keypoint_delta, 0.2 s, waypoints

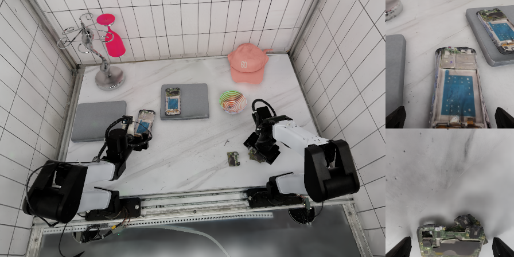R 260 882 355, 1 100 0, 74 -1 -67, 82. L -251 848 446, 13 51 85, 99 0 -14, 92. Camera 901, -1 88 48, 100 1 0

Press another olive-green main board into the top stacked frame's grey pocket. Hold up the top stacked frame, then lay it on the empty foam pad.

R500500501496499503503500497 L500500500505500498496500500
